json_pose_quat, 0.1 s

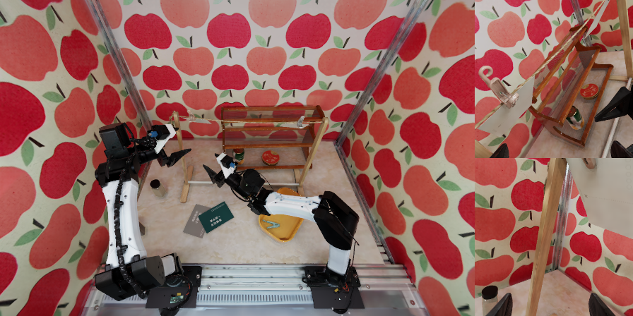R 336 163 304, 61 77 19, 77 -63 11, 62. L 325 252 430, 64 -75 -18, -74 -53 -42, 77. Camera -122 69 882, 64 0 -77, 0 -100 1
{"right": {"position": [0.336, 0.163, 0.304], "rotation": [0.298, -0.558, -0.308, -0.711], "gripper": 0.062}, "left": {"position": [0.325, 0.252, 0.430], "rotation": [0.134, 0.607, -0.468, 0.628], "gripper": 0.077}}

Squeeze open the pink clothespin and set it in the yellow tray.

{"right": {"position": [0.336, 0.164, 0.309], "rotation": [0.298, -0.552, -0.299, -0.719], "gripper": 0.063}, "left": {"position": [0.328, 0.251, 0.452], "rotation": [0.163, 0.587, -0.467, 0.641], "gripper": 0.080}}
